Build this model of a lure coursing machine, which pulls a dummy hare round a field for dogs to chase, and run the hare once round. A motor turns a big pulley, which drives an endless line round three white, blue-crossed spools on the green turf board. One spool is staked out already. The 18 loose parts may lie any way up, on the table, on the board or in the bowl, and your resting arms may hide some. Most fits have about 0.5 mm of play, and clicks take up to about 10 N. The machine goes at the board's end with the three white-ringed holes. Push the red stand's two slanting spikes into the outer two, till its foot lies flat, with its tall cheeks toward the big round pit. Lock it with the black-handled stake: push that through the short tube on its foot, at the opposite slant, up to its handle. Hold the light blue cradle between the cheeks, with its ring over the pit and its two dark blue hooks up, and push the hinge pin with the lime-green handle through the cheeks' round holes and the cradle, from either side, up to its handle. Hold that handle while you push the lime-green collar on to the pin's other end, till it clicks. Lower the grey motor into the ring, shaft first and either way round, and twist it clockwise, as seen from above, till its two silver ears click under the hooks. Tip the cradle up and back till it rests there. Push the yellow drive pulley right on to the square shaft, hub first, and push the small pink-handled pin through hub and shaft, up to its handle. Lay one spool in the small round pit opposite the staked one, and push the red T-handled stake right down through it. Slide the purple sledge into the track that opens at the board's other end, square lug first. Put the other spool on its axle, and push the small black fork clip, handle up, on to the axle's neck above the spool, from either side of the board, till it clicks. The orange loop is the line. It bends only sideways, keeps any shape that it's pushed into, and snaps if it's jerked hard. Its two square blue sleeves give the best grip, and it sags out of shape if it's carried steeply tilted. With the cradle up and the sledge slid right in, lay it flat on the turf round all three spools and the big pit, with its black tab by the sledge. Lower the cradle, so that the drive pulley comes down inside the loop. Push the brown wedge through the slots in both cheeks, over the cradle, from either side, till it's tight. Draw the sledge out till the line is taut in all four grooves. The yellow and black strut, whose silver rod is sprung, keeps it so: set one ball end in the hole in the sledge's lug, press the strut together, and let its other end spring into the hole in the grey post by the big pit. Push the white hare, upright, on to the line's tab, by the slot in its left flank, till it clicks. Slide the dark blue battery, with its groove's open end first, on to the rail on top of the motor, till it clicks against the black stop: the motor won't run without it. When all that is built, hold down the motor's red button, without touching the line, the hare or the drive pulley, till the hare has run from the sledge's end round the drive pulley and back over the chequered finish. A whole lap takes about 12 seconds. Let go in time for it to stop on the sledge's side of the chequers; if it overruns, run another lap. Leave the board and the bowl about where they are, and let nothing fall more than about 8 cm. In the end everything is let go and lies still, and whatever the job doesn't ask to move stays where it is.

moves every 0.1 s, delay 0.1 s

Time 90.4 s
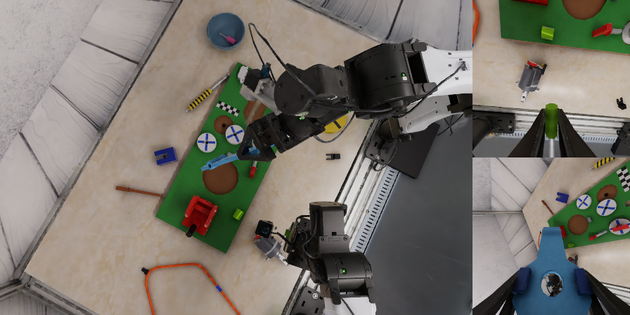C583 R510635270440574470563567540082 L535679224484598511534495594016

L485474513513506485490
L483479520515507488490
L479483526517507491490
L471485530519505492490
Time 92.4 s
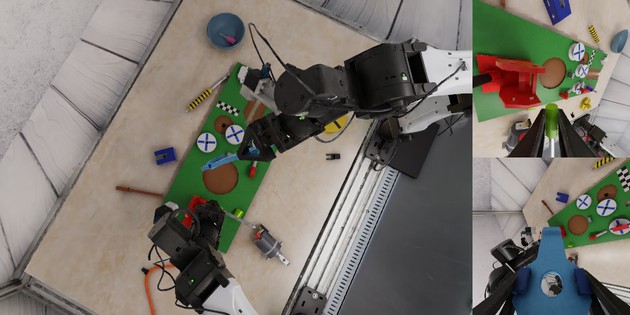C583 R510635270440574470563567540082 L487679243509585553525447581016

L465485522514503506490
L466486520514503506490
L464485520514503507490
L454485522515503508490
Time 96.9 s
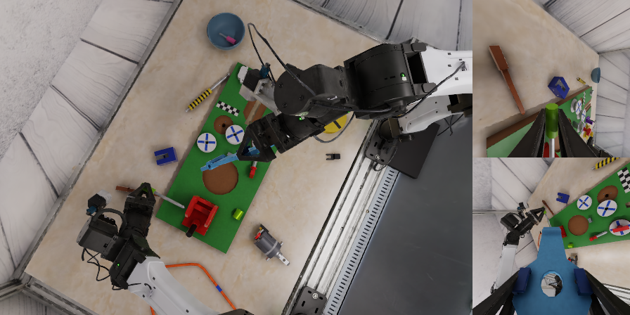C583 R510636270440574470561567542082 L443692254499566575533429563016

R487516492505476514490
R486512490505474517490
R486508489505473519490
R486507489505473521490
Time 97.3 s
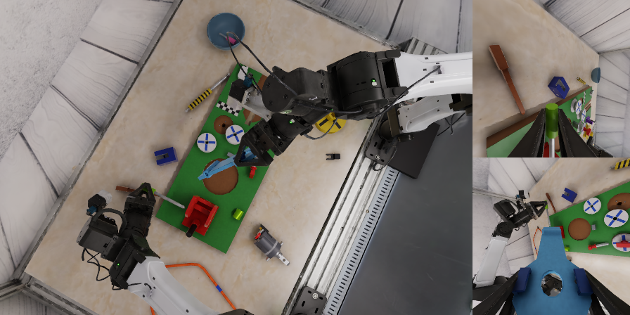C583 R507644269441571461546569557082 L443692254500566575533429563016

R487506489505474522490
R488507489505474523490
R488506489505474523490
R488505489505475524490
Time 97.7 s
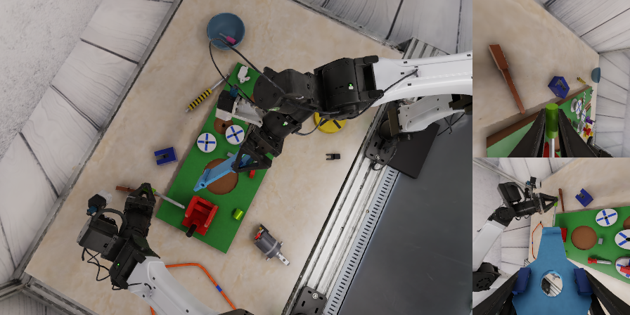C583 R504650268440564452520570568082 L443692254500566575533429563016

R488506489505475524490
R488510489505476524490
R488514489505476523490
R487517489505476523490
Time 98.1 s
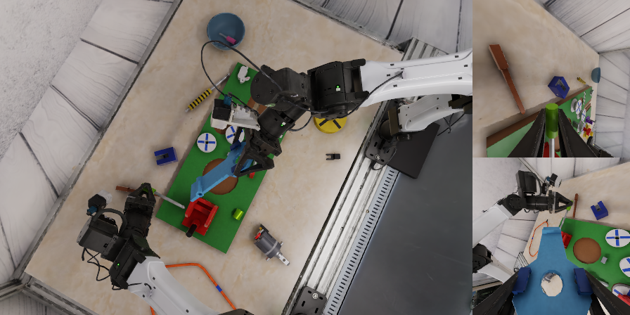C583 R501651266439555443491567574082 L443692254500566575533429563016

R486521489505477522490
R488523489505477522490
R489522490505478522490
R490520490505478524490
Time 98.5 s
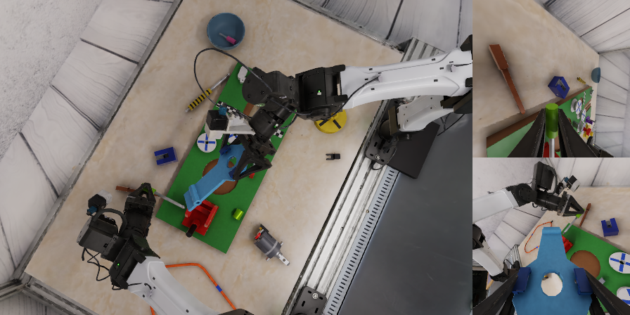C583 R498657264441546434464558573082 L443692254500566575533429563016

R490520490505478524490
R491520490505479525490
R492521490505479525490
R494522490505480525490
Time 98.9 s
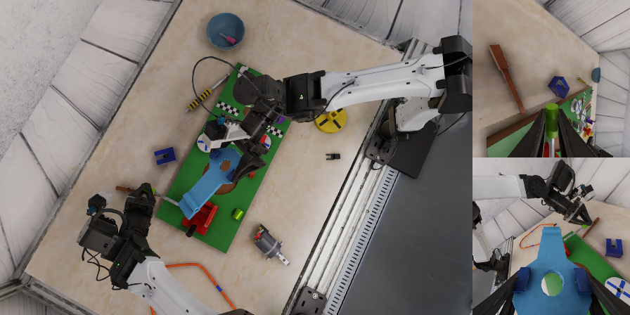C583 R494661263443538427440542568082 L443692254500566575533429563016

R494522491505480525490
R494524492505481526490
R495526492505481526490
R497530493504484522490
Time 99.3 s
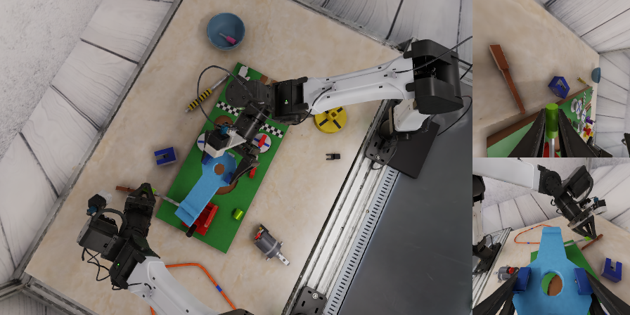C583 R490666261447530420422520559082 L443692254499566575533430563016

R499532494503486517490
R501530495502489513490
R503527496501490509490
R504525497500492505490
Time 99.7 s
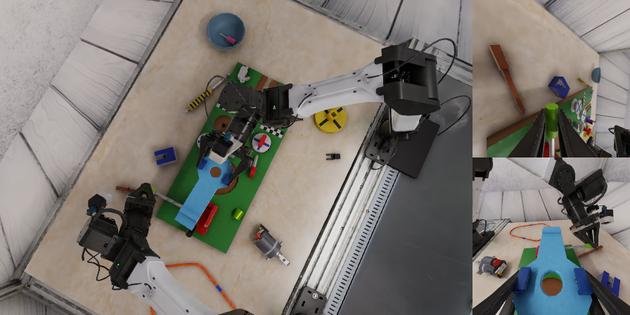C583 R488673260451524417414503551082 L443692254499566575533430563016

R505523498499494502490
R506524498498495500490
R507525498498495498490
R507526498498495497490
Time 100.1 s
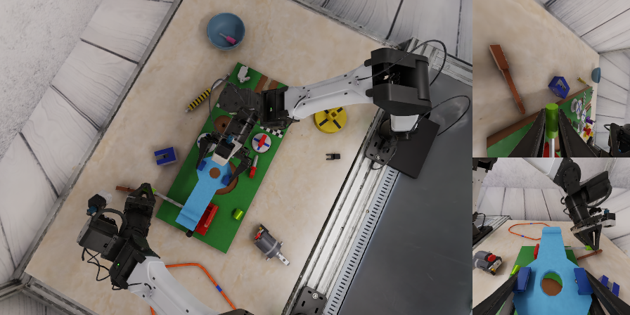C583 R488675260452522415413497549082 L443692254499566575533430563016

R507526498498496497490
R507524499498496496490
R507521499498496496490
R507519499498496496490
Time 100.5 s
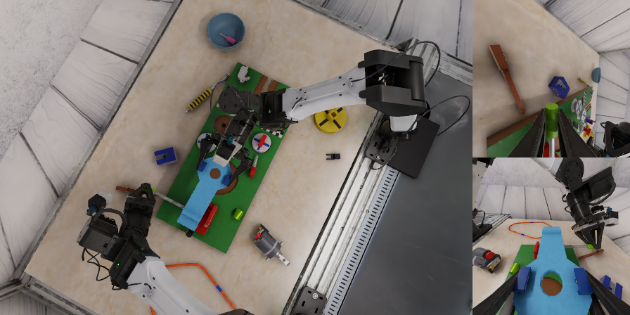C583 R488678259452522415412495548082 L443692254499566575533430563016

R507517499498497496490
R507517499498497496490
R507518499498497495490
R506516499498497495490
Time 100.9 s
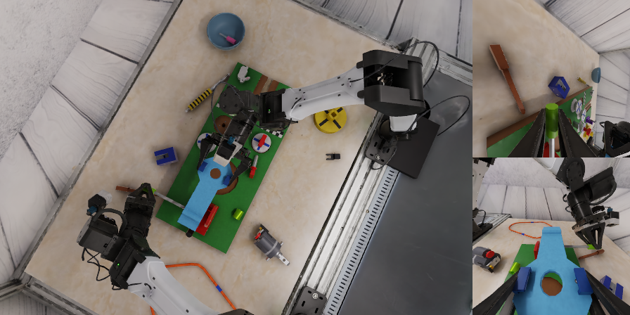C583 R488678259453521415412495547082 L443692254499566575533430563016

R504511499499498496490
R503504499
hold
hold
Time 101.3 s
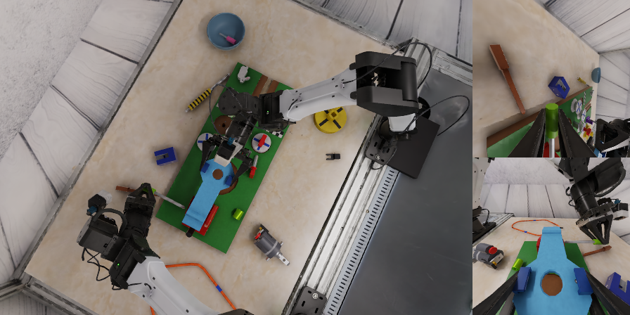C583 R489682259455522413411499545082 L443692254499566575533430563016

hold
hold
hold
hold
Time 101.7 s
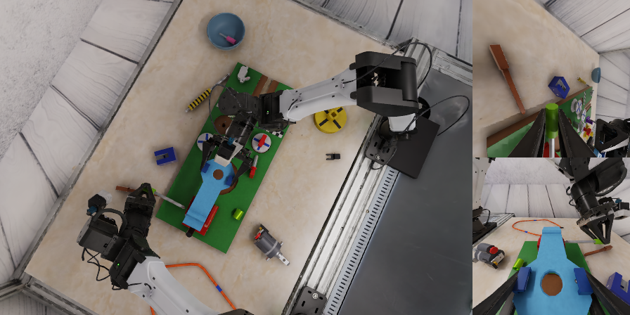C583 R490682259456522413411500545082 L443692254499566575533430563016

R501500501
R503501502499500500490
R504503503499500499490
R504503503
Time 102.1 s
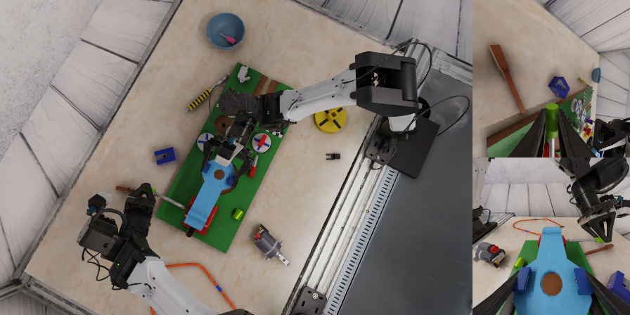C583 R490683259456522413411500545082 L443692254499566575533430563016

R503502501
hold
R501498498
R501497498
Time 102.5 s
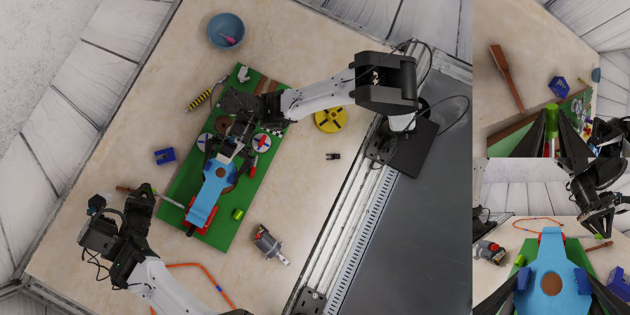C583 R491685260456523413411501546082 L443692254499566575533430563016

R501497498
R501497499
R501498499
R501498499
R501498499
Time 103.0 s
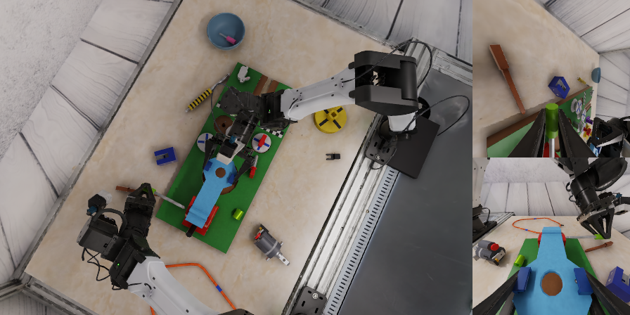C583 R491684260455523413411501546082 L443692254499566575533430563016

R500498499
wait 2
R500500500
R500501500
R500503500
R500504500
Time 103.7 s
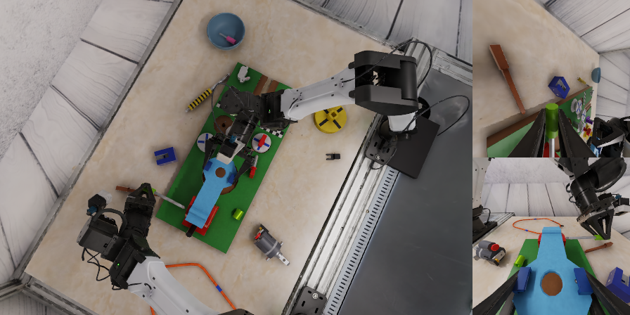C583 R491684260455522413411501546082 L443692254499566575533430563016

R500506500
R500508500
R500509500
R500509500
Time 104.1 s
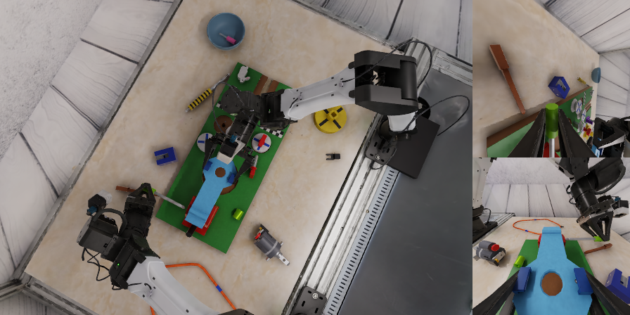C583 R491684260456521413411500545082 L443692254499566575533430563016

R501509500
R501509500
R501509500
R501509500500500497490
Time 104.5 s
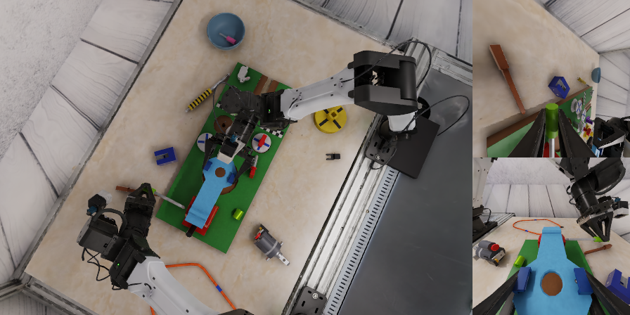C583 R491684261456521413411499545082 L443692254499566575533430563016

R501508500500501497490
R500506500
R500503500
hold
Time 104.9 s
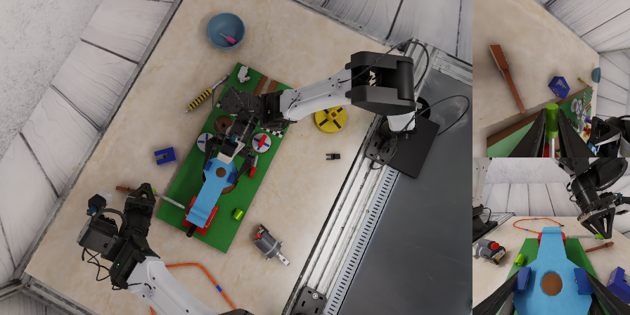C583 R491685261456521413411501545082 L443692254499566575533430563016

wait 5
R499505500
R499508500
R499510500
R499509500
R499504499
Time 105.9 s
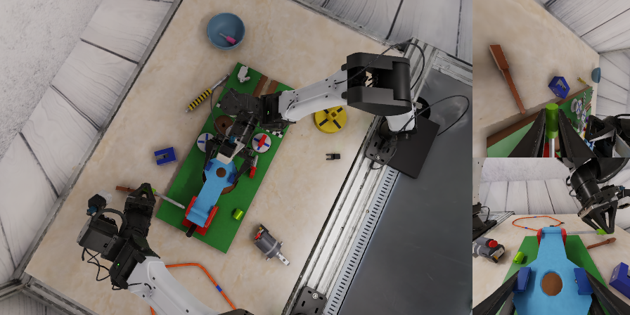C583 R491689261456523413411503546082 L443692254499566575533430563016

R499502499500499503490
R499502499500499503490
R500504499
R500504499
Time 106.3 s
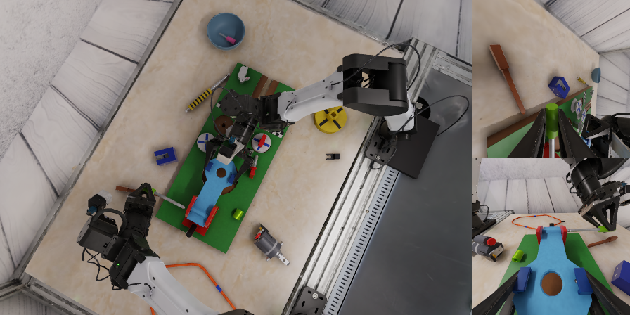C583 R491690261456522413411503546082 L443692254499566575533430563016

R500503499
R500503500
R500503500
R500503500
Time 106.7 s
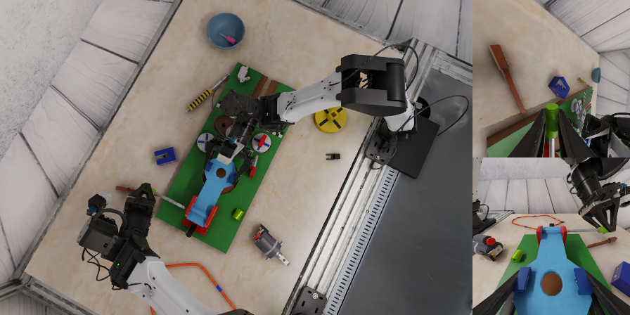C583 R491690261456522413411502546082 L443692254499566575533430563016

R500502500
R501502500
R501502500
R501502500
R501502500
R501502500
R501502500
R501502500
R501502499
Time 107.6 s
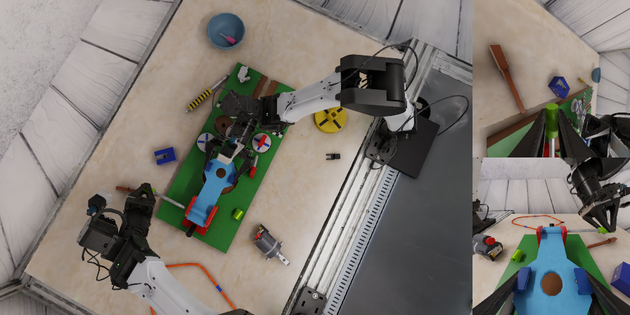C583 R491691261456521413411501545082 L443692254499566575533430563016

R501502500
hold
R500502500
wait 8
R499500497
R498499495500501500490
R498499495
R498499495
R498499495
R498499495
R499499496
R499499498
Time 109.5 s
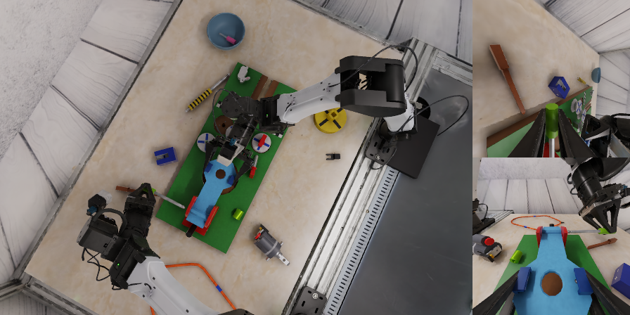C583 R490691260455522413411501546082 L443692254499566575533430563016

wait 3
L503500499
L506500499499501499490
L506500498
L506500498
L505500497
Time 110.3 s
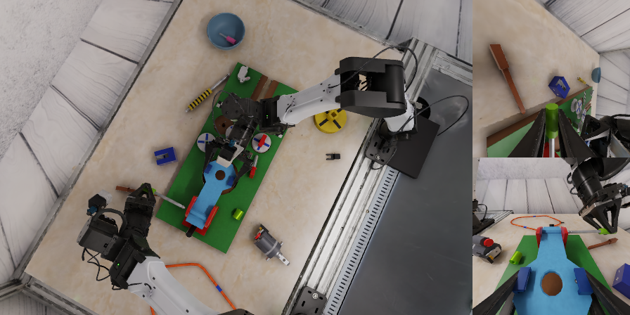C583 R490691259455522413411501546082 L443692254500567575533430563016

L504500497
L504500497
L505500497
L504500498
L503498498
L501495499
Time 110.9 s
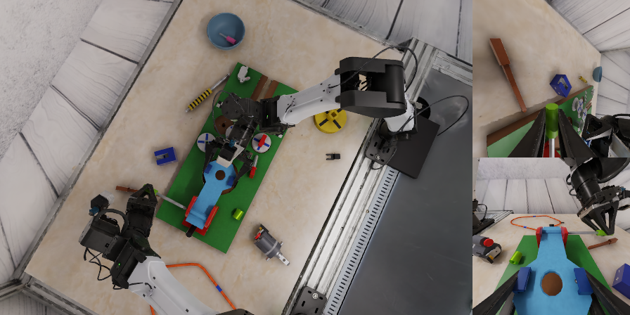C583 R490691259455522413411501546082 L444694253501567574532430564016

L500494500
L500494500
L500494500
L500494501
L499494501
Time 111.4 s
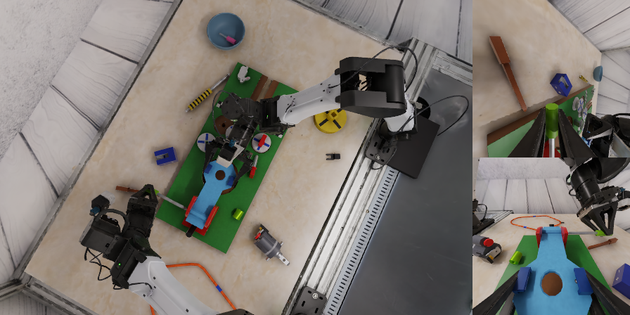C583 R490691259455522413411501546082 L444694253501568574532430564016

L499496501
L499498500
hold
hold
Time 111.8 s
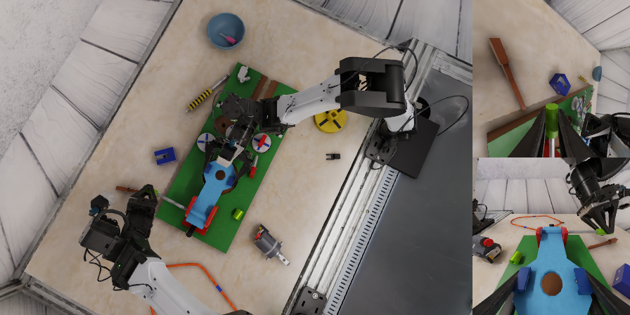C583 R490691259455522413411501546082 L444693253501567574532430564016

L500499500
L502499499
L504499498
L504500498
L504500498
L506502497
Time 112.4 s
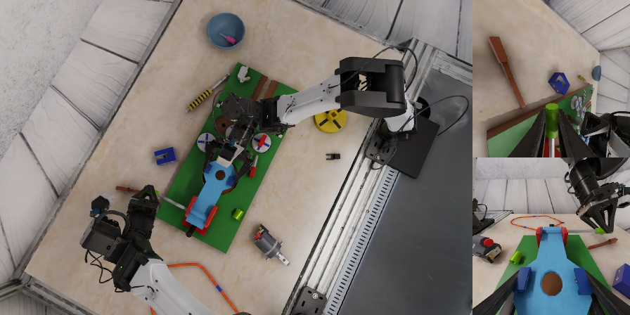C583 R490691259455522413411501546082 L445692252500567574533430563016

L506503497
L505504497
L504505497499500497490
L504505497499500497490
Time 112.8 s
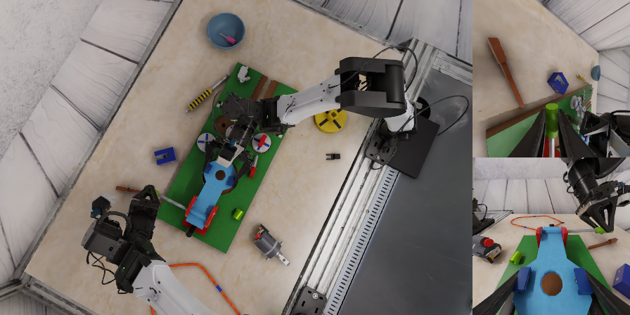C583 R490691259455522413411501546082 L446691252499566575534430563016

L504505498499500497490
L505505498499500497490
L505505498499500497490
L504505498
L503503499
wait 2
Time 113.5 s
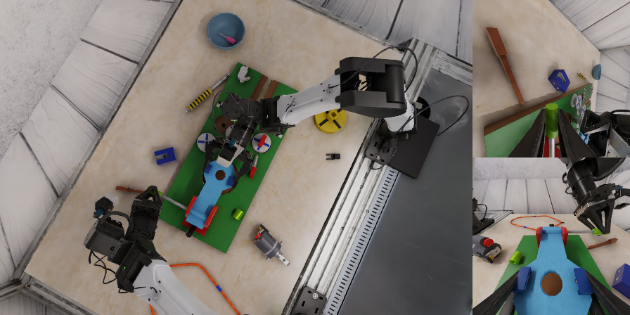C583 R490691259455522413411501546082 L447693252501567574532429563016

L498500501
L498499501
L498499501
L498500501
L498499502
L499499502
L498500501
L498500501
L498500501
L498500501
L498500501
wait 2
